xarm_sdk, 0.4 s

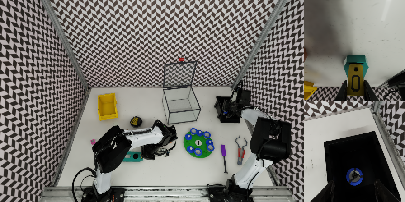R 476 -420 109, 68 -16 -72, -23 -97 0, 59. L 190 117 64, 4 43 -90, -100 5 -2, 25. Camera -117 62 886, 63 1 -77, 0 -100 -1
right.set_servo_cartesian([476.3, -419.5, 109.3, -179.9, -44.0, -13.4])
right.set_gripper_position(534)
left.set_servo_cartesian([190.4, 117.0, 63.8, -178.8, 25.7, -92.6])
left.set_gripper_position(229)

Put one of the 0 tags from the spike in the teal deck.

right.set_servo_cartesian([476.5, -419.5, 109.2, -180.0, -44.1, -13.3])
right.set_gripper_position(538)
left.set_servo_cartesian([190.6, 117.7, 57.5, -179.0, 26.1, -92.6])
left.set_gripper_position(193)
